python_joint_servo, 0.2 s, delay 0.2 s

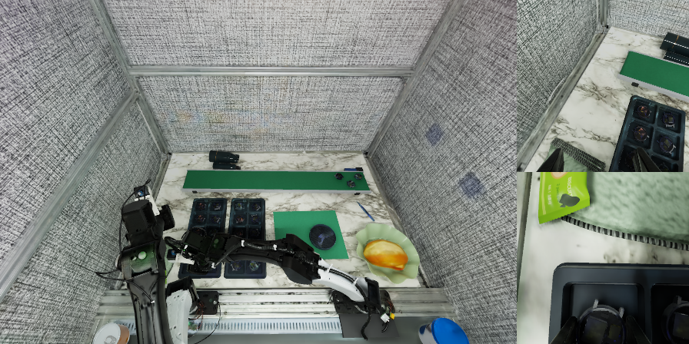R joints 76 151 132 -38 -8 -12, 125 317 24, -2 56 -83, 100 2 0, 36. L joints 20 37 51 -47 -2 -1, 220 393 267, 78 32 -54, 38 -93 0, 52. Camera -131 69 885, 64 -1 -77, -1 -100 1
right.servo_j([1.328, 2.632, 2.304, -0.667, -0.146, -0.211])
right.gripper.move(0.036)
left.servo_j([0.354, 0.648, 0.892, -0.813, -0.034, -0.012])
left.gripper.move(0.052)

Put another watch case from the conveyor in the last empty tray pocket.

right.servo_j([1.327, 2.643, 2.300, -0.643, -0.144, -0.209])
right.gripper.move(0.025)
